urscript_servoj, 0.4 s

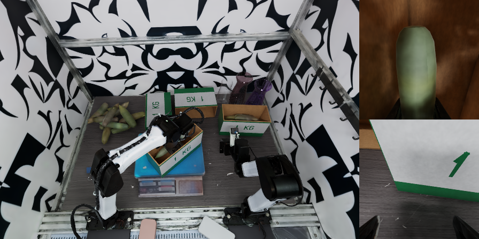R joints 4 91 19 40 3 -2, 364 -286 52, 85 1 -52, 5 -100 6, 91. L joints -49 111 103 -74 -15 2, 286 32 166, 26 7 -96, -73 -64 -24, 34. Camera -117 -9 959, 57 -1 -82, -3 -100 -1
servoj([0.0672, 1.5948, 0.3308, 0.7056, 0.0468, -0.0295]) # right
rq_move(0) # right
servoj([-0.8610, 1.9301, 1.7992, -1.2878, -0.2562, 0.0384]) # left
rq_move(159) # left

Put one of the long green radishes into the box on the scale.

servoj([-0.8535, 1.9961, 1.7267, -1.2393, -0.2568, 0.0457]) # left
rq_move(255) # left
